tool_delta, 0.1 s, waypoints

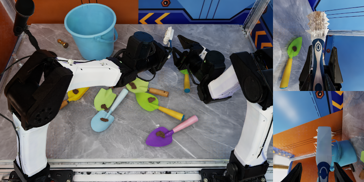R 158 564 582, -49 -4 87, -31 94 -13, 53. L 115 550 524, 70 35 63, 30 -94 18, 22. Camera 720, 0 84 55, 100 0 0

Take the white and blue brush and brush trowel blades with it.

R495512532494500501501 L503500500501500502478
